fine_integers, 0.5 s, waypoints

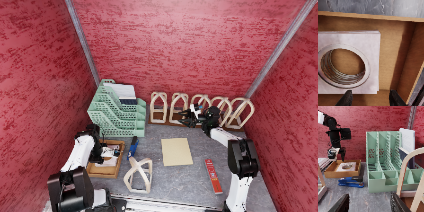R 442 -53 247, -1 100 1, 100 1 0, 50. L 207 384 94, 0 0 -100, -100 -9 0, 45. Camera -78 53 872, 69 4 -72, 9 -100 3
44161,-5306,24722,-11928,-12101,-12069,5031,20729,38438,9364,23211,-21115,4,4481

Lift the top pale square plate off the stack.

44187,-5330,24766,-11937,-12097,-12100,5038,20669,38229,6425,23205,-21129,48,4504
